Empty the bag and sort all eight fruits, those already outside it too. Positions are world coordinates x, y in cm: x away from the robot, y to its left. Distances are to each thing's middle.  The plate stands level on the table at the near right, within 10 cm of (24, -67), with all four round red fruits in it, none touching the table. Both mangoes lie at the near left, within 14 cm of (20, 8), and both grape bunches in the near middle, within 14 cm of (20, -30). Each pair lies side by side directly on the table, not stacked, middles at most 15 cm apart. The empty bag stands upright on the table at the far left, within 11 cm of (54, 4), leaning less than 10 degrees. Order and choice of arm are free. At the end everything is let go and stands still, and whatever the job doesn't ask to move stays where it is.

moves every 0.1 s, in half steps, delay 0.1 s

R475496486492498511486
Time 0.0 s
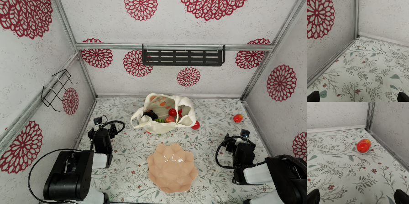C545 R612680361538524589592495462093 L424672376463524590592498539094

R450492470480496523486
R413484439467490540479
R393494413450488552486
R388528382432486556480
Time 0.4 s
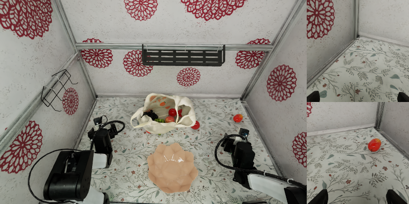C545 R599670356525530592595509471066 L424672376463524590592498539094

R385560354415482556486
R385574327410476552484
R389564315415474549491
R398560317423478545500
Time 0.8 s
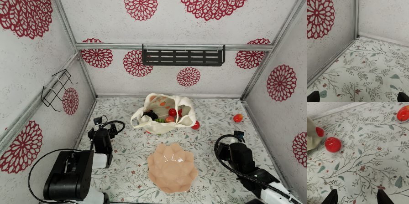C545 R578671338496559581595528485045 L424672376463524590592498539094

R406556330430482539500
R422546368446494534500
R439532406463506532500
R471514453479516524500
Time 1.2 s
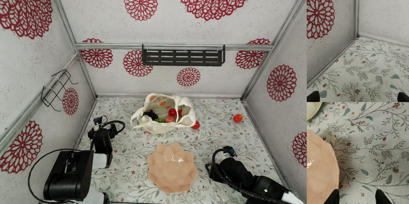C545 R560678313470576557590543490045 L424672376463524590592498539094

R493504482489518514500
R510500500495518506500
R512500501499512502500
R512500501501508498500
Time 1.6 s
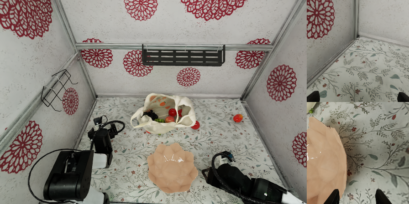C545 R558679312469577556587547484045 L424672376463524590592498539094

R512500501500506497500
R512498504502506497500
R508498503
R505496504
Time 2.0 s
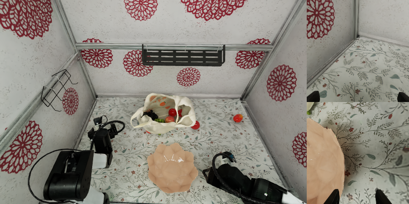C545 R560679312471577556587546481045 L424672376463524590592498539094

R503496502
hold
hold
hold
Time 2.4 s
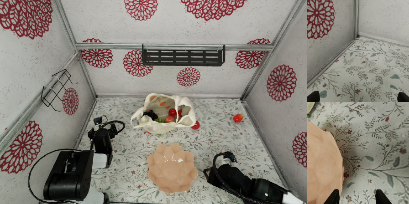C545 R560679312472577557587546481045 L424672376463524590592498539094

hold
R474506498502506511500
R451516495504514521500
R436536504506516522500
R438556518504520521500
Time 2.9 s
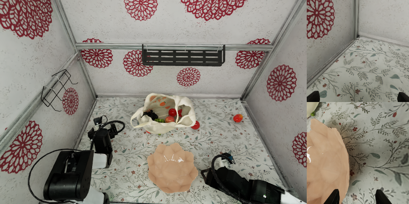C545 R554681310468575558585550481045 L424672376463524590592498539094

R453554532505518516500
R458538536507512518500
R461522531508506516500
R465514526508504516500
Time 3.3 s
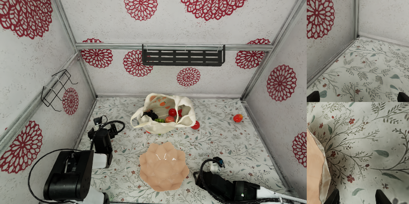C545 R549690314471575559582551476045 L424672376463524590592498539094

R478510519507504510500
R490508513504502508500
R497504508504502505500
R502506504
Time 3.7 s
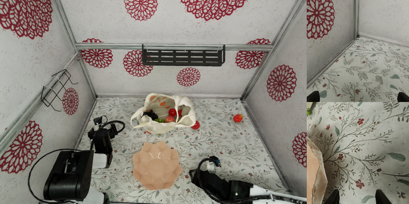C545 R546690316468572561579556476045 L424672376463524590592498539094

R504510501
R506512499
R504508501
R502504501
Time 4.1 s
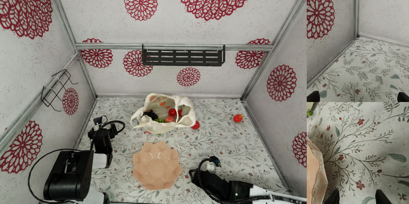C545 R546691316468572562579556476045 L424672376463524590592498539094

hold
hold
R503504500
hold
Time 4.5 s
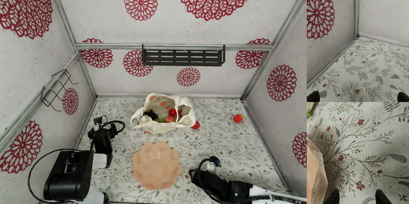C545 R546691316467572562579556476045 L424672376463524590592498539094

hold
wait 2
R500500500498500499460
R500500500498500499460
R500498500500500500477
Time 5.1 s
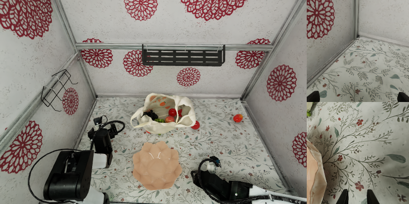C545 R546692316468572562579556476000 L424672376463524590592498539094

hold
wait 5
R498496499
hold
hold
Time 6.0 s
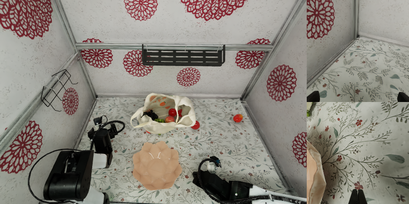C545 R546692316468572562579556476000 L424672376463524590592498539094

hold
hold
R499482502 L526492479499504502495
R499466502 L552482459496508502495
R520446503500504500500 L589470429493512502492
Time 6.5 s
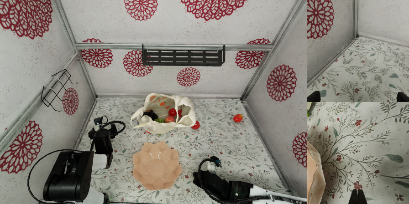C545 R546688316468571562579557476000 L431669372467523592594499534088

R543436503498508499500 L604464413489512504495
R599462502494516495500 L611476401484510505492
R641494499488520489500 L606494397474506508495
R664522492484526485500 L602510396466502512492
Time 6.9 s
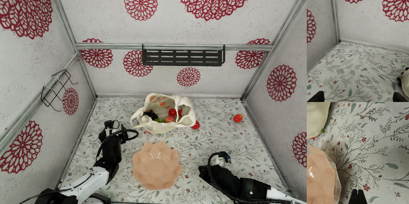C545 R558677321473567569571562468000 L452658360481520596598497520080

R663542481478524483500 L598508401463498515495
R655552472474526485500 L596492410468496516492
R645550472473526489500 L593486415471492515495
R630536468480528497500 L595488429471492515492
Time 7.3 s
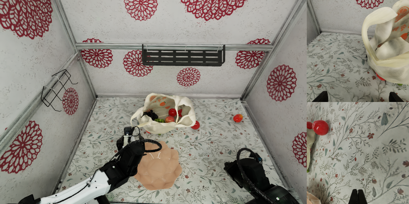C545 R591678321501571571558557442000 L478654346493533594600500507071

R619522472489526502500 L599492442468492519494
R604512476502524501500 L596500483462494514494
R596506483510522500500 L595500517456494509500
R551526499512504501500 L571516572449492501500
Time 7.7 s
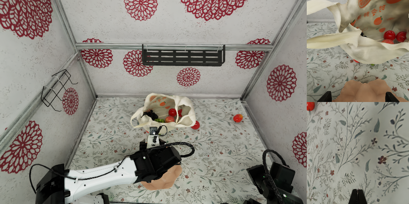C545 R617681314525574562535553423000 L501652342494549587600505504063

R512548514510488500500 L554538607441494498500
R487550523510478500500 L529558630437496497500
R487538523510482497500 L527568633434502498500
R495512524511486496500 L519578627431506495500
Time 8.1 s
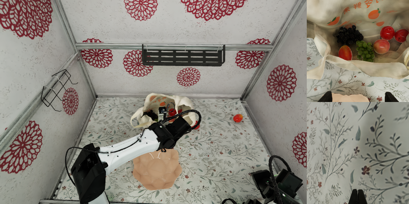C545 R619690313524575562533553422000 L509656366491570570599501512063

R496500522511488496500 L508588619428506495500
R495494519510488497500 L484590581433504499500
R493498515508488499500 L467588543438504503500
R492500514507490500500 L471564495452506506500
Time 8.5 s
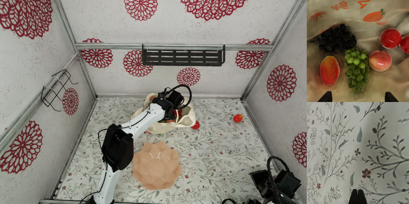C545 R620690314525573563536554424000 L509668388494587549599498514063

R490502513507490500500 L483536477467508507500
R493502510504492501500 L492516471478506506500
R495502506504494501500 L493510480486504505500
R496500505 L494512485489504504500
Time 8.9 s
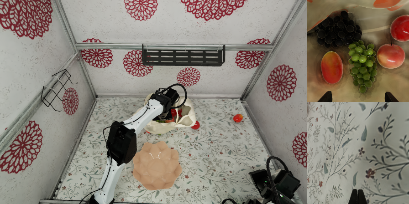C545 R619690316522571566539556427000 L508670387495592540599500513063

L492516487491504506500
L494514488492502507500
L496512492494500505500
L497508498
